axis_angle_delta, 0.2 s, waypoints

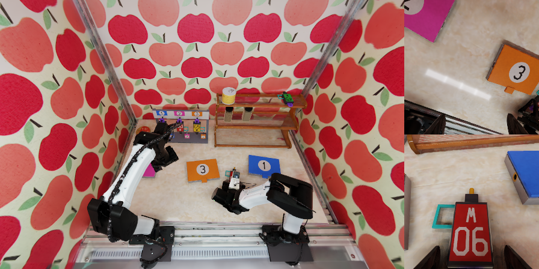R 248 -98 19, 84 -20 -51, -22 -98 1, 70. L 257 236 212, 20 -6 -98, 49 -86 15, 65. Camera -131 77 889, 64 0 -77, -1 -100 0

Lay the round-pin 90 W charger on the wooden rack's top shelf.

right position: 1.1 0.0 -0.4; rotation: 0.81 -0.37 -0.46 0.9; gripper: 7.0
left position: 0.0 0.0 0.0; rotation: 0.27 0.94 -0.22 0.1; gripper: 6.6
